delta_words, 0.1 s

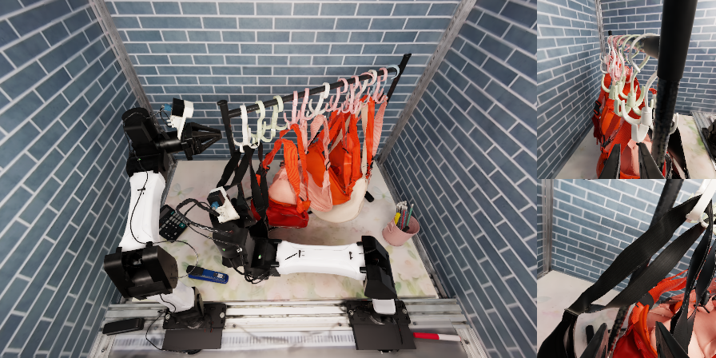R -95 522 369, -11 2 99, 94 -33 11, 39. L -142 392 487, 96 0 27, 27 1 -96, 17. Camera 881, 1 77 64, 100 -1 0

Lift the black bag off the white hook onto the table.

R right 21 up 33 away 6 tipaway 2 cw 5 tipleft 4 open 1 L right 4 down 7 tipnear 1 cw 1 open 1
